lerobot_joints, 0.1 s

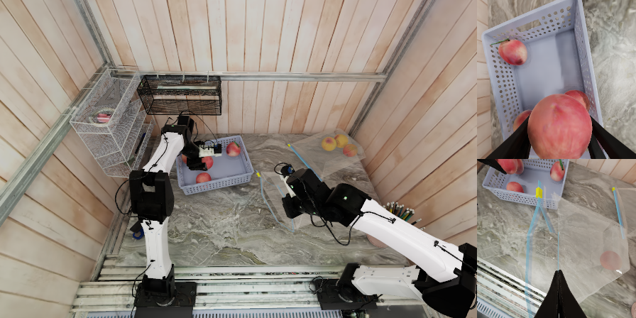R joints 49 70 69 -56 15 19, 234 -105 235, 53 23 -82, 41 -91 1, 1. L joints -5 123 114 -65 21 81, 471 199 147, 22 -37 -90, -98 -6 -21, 67. Camera -117 72 882, 63 -2 -77, -2 -100 1
{"right_j1.pos": 48.9, "right_j2.pos": 70.0, "right_j3.pos": 68.8, "right_j4.pos": -55.5, "right_j5.pos": 14.8, "right_j6.pos": 19.3, "right_grip.pos": 1, "left_j1.pos": -5.3, "left_j2.pos": 123.4, "left_j3.pos": 114.2, "left_j4.pos": -65.2, "left_j5.pos": 21.0, "left_j6.pos": 80.6, "left_grip.pos": 73}

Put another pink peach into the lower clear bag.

{"right_j1.pos": 48.9, "right_j2.pos": 70.0, "right_j3.pos": 68.8, "right_j4.pos": -55.5, "right_j5.pos": 14.8, "right_j6.pos": 19.3, "right_grip.pos": 0, "left_j1.pos": -6.9, "left_j2.pos": 117.6, "left_j3.pos": 110.0, "left_j4.pos": -62.4, "left_j5.pos": 28.0, "left_j6.pos": 72.6, "left_grip.pos": 68}
